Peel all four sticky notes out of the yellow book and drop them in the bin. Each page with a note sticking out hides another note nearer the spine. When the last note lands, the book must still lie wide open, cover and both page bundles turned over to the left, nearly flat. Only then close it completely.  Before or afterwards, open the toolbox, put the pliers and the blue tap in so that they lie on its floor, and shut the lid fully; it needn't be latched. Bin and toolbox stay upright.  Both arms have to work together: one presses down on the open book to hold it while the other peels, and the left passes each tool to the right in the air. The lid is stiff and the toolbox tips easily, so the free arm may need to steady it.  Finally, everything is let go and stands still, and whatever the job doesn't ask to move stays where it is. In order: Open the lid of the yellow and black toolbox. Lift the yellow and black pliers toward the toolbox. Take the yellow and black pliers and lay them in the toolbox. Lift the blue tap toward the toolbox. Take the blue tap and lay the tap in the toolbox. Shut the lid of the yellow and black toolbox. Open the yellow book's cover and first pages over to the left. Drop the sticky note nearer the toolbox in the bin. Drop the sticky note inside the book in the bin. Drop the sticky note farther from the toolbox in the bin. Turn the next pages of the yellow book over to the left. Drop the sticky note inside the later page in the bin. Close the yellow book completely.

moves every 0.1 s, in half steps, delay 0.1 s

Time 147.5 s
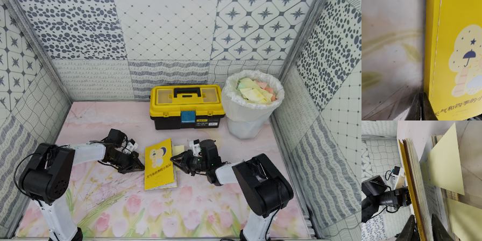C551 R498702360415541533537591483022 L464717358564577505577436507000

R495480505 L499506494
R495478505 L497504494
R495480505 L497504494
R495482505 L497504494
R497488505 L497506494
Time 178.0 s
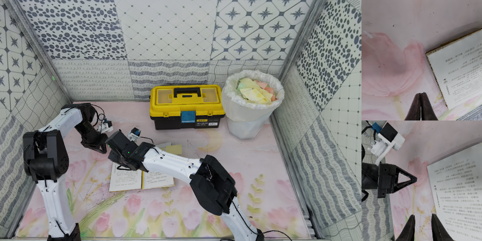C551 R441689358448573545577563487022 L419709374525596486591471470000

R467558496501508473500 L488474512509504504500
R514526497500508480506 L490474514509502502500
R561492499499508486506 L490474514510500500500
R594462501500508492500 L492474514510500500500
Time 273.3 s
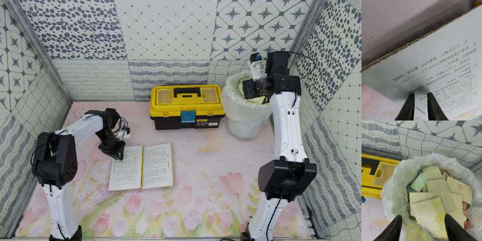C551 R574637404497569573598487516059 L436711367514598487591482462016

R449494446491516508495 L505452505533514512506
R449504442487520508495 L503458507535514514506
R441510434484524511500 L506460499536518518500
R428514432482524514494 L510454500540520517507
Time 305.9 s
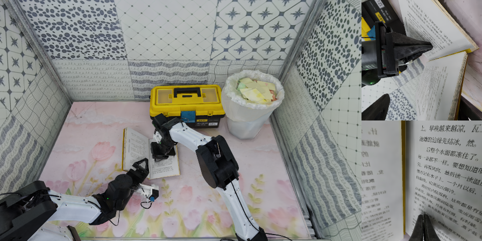C551 R479714367460591490588541522000 L466695353526535590447583483083

R518524486494500489500 L486518503495504507500
R518524486494500489500 L491520496493504507500
R518524486494500489500 L494522491493504507500
R518524486494500489500 L494522491493504507500
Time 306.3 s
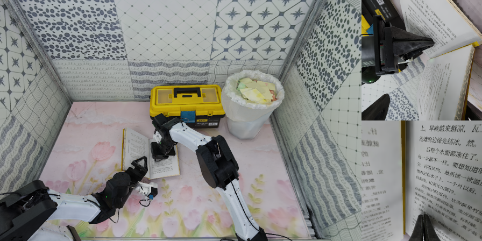C551 R479714367460591490588541522000 L465695354526535590448583483083

R518524486494500489500 L494522491493504507500
R518524488494500489500 L494522491493504507500
R518524486494500489500 L494522491493504507500
R518524486494500489500 L494520491493502507500
R518524486494500489500 L494520491495502505500
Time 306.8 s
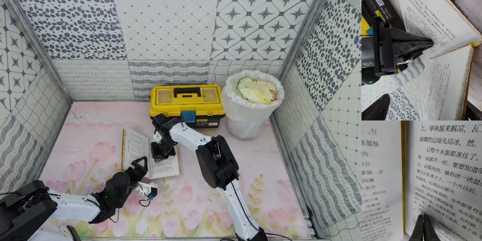C551 R479714367460591490588541522000 L465695354526535590447583483083

R518524486494500489500 L497516493495502505500
R518524486494500489500 L497512494
R518524486494500489500 L500506498
R518524486494500489500
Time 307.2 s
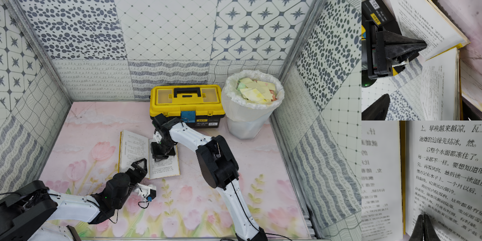C551 R479714367460591490588541522000 L464698353526538589445581482083

R518524486494500489500
R518524486494500489500
R518524486494500489500 L501494496495504493500
R518524486494500489500 L501488494490510488500
R518524486494500489500 L500478492486512480500
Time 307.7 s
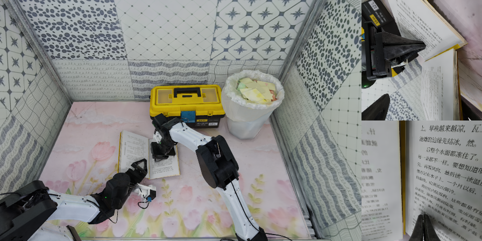C551 R479714367460591490588541522000 L464698353527539588444581481083

R518524486494500489500 L501468494485512474500
R530496486494500489500 L503464495487508472500
R542468486494500489500 L504464499486506470500
R546454483494500489500 L507466503489504474500
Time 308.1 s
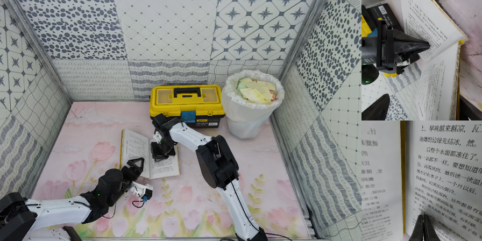C551 R479714367460591490588541522000 L463695352535542584452585478083

R571448475494502489500 L510458508491502471500
R589444473497502493500 L513448514494502471500
R601440473 L514436518496500468500
R570442485 L512440518499498474500
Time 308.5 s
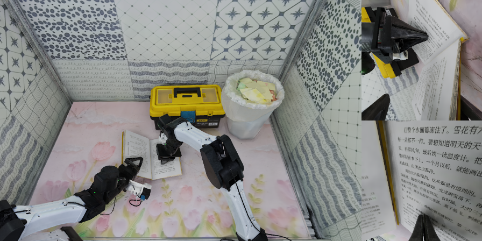C551 R488713363466593486591537520000 L463693351542544580460587472083

R562442493507498505514 L518434521501496473500
R560440493507498507508 L521432525503496471500
R573436488510498508505 L524426528502494469500
R558440497508500509500 L517434525503494473500
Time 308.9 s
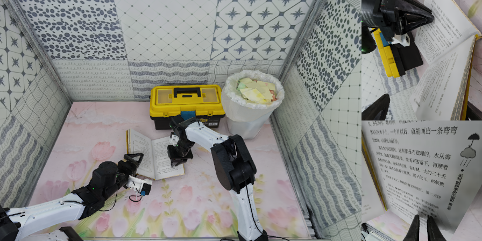C551 R501711360468593484592535519008 L465688353546542578469590470083

R555436502510498508511 L523436526506494477500
R555436502512496510512 L529444527506494479500
R568432495512496510507 L538442530506494479500
R553436498510498510500 L531448527507494482500
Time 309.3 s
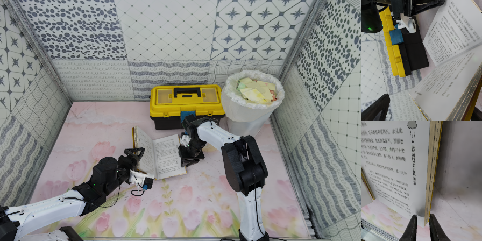C551 R513710358470594483592533518016 L468683356548538579477592470083

R549430503512498512513 L539450525509492484500
R551430503515496514513 L543458524510492486500
R564430494513496514507 L554462527510492488500
R547432501513498514500 L537464524510492490500
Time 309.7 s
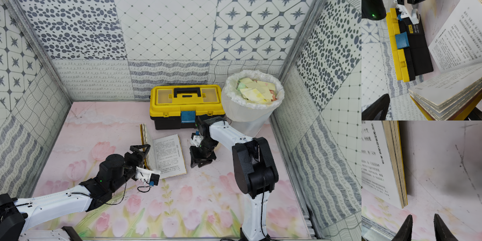C551 R524708357470594483593533518029 L474681358550536579480593470083

R517438505515496514500 L547472524510492488500
R491446506512494512500 L562480525510492488500
R482450503512494512500 L557484522510492490500
R481450506512496512500 L559494522510492488500
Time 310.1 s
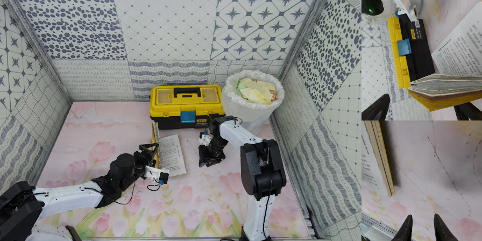C551 R531706356469594483593533518029 L483682359551534579481594472083

R481450508512498512500 L557498522510492488500
R481454510512500512500 L551496523510492488500
R485464509510500510500 L544510516504494491500
R489478508505500507500 L537522511503494493500
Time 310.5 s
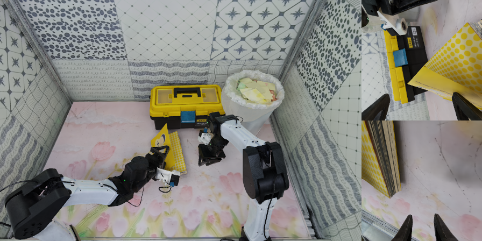C551 R530702356467593487591535520029 L491687360551534579481594472083

R493492507 L537530511501496496500
R497498505 L512506500500496500500
L486470490500496500500
R500504502 L469436485502494498500
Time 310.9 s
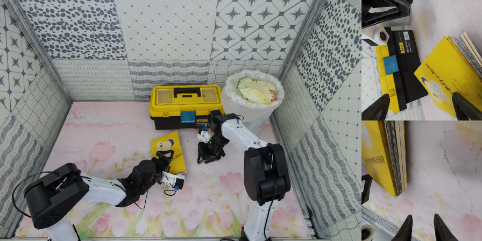C551 R529699357464593488590537521029 L495694360551537577478593471083

R500504502 L462432483
R500504502 L463454485
R500504502 L467480486497496505500
R500504500 L472494489495496505500
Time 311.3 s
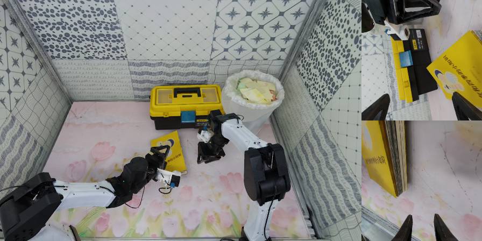C551 R529699357464593489590537521029 L492682357553532579482595474083

R500504500 L476492490497496505500
R500506500 L480484493
R502506500 L481482495500496500500
R502504500 L481484495
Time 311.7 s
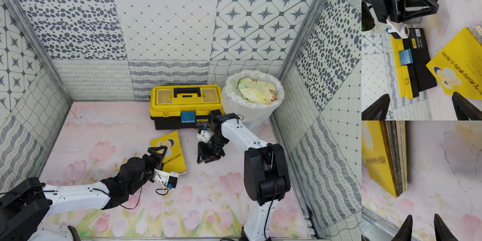C551 R529699357464593489590537521029 L490681356552533578481594473083

R502504500 L481484497
R502506500 L481484497
R502504500 L484488499
R502504500 L486492501
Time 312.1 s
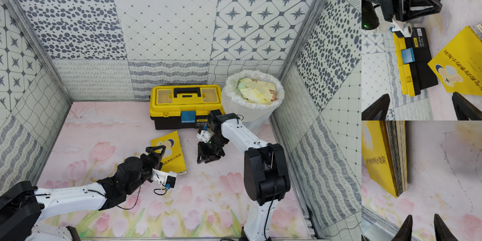C551 R529699357464593489590537521029 L488678355552533578481594473083

L488496502
L491496504
L491496504
L491494504
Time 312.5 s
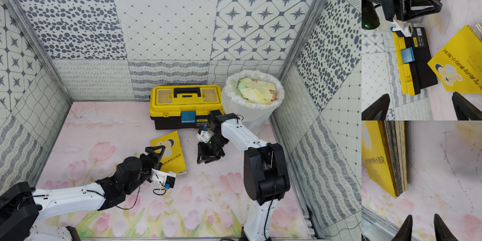C551 R529699357464593488590537521029 L488678355552534578480594472083

L493494503
L494494501
L496498501
L496500503
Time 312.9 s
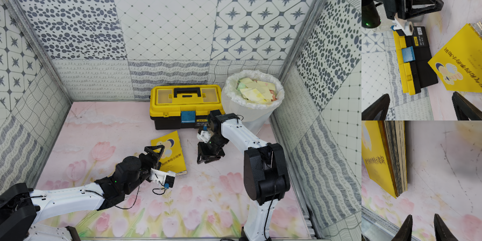C551 R529699357464593488590537521029 L487678355552534579481594472083

hold
hold
hold
hold
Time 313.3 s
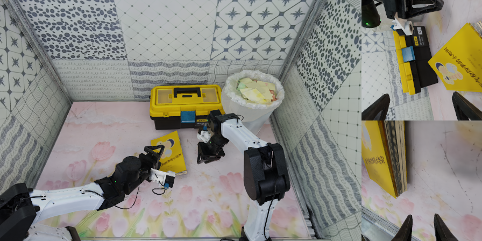C551 R529699357464593488590537521029 L487678355552534579481594472083

hold
hold
hold
hold
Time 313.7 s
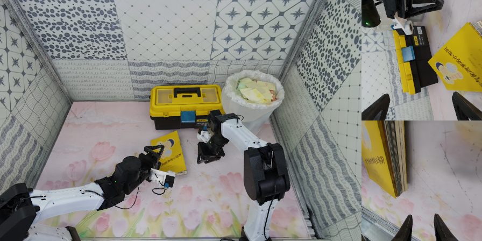C551 R529699357465593488590537521029 L487678355552534579481594472083

hold
hold
hold
hold
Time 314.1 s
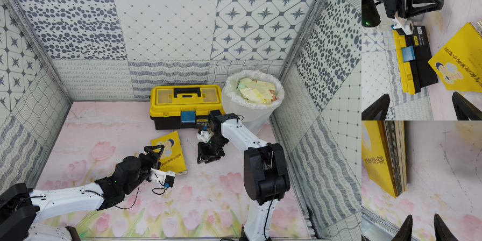C551 R529699357465593488590537521029 L487678355551534579481594472083

done
